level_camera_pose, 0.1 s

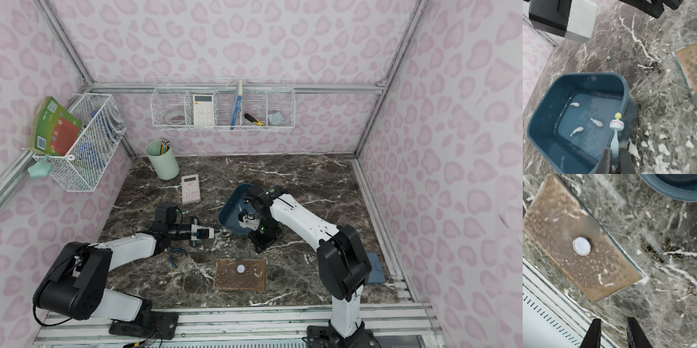R -2 772 321, -20 96 -22, 67 30 68, 22. L -161 780 394, 88 40 25, 1 53 -85, 8. Camera 877, 0 76 64, 100 0 0
R499693330480596478567530568022 L460695348588540525501553415008

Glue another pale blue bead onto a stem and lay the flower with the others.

R507693330480596481589526537023 L447701350584551517498534406000
